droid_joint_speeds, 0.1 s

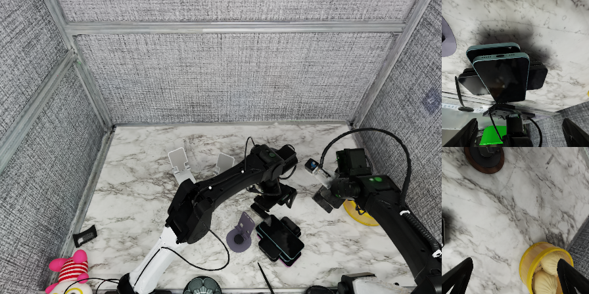R joints 6 68 54 -46 2 -42, 295 -281 169, 52 1 -86, 63 -68 37, 91. L joints -53 137 130 -78 24 -91, 235 -124 118, -28 -31 -91, 61 -79 8, 88. Camera -140 57 896, 64 0 -77, -1 -100 -1

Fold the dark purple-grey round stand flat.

[0.00, 0.00, 0.00, 0.00, 0.00, 0.00, 0.00, 0.00, -0.10, -0.06, 0.09, -0.06, 0.55, 0.04]
